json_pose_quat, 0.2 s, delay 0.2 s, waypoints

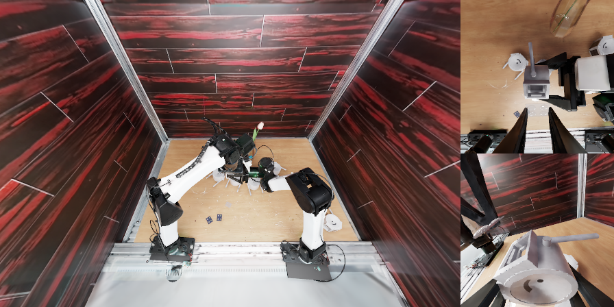R 330 45 160, 0 100 -1, 96 0 -27, 72. L 295 46 239, 33 1 -94, 0 -100 -1, 32. Camera -58 26 795, 63 4 -78, 5 -100 -1
{"right": {"position": [0.330, 0.045, 0.160], "rotation": [0.560, -0.566, -0.431, -0.425], "gripper": 0.072}, "left": {"position": [0.295, 0.046, 0.239], "rotation": [0.005, -0.986, -0.001, -0.168], "gripper": 0.032}}

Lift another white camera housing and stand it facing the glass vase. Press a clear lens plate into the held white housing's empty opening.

{"right": {"position": [0.329, 0.044, 0.159], "rotation": [0.560, -0.566, -0.430, -0.426], "gripper": 0.031}, "left": {"position": [0.303, 0.048, 0.227], "rotation": [0.000, -0.985, 0.004, -0.170], "gripper": 0.021}}
